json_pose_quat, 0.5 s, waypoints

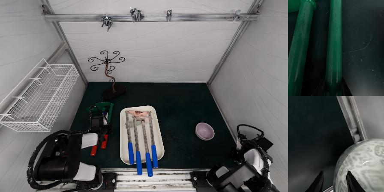R 100 -479 48, 15 -32 -94, -42 -88 23, 38. L 320 311 17, 66 0 -75, 0 -100 0, 23. Camera -58 61 794, 64 -1 -77, -2 -100 0
{"right": {"position": [0.100, -0.479, 0.048], "rotation": [0.141, 0.963, -0.203, 0.109], "gripper": 0.038}, "left": {"position": [0.320, 0.311, 0.017], "rotation": [0.001, 0.936, 0.000, 0.351], "gripper": 0.023}}

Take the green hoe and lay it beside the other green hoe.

{"right": {"rotation": [0.137, 0.963, -0.203, 0.109], "gripper": 0.000}, "left": {"position": [0.304, 0.310, 0.019], "rotation": [0.006, 0.950, -0.001, 0.312], "gripper": 0.044}}
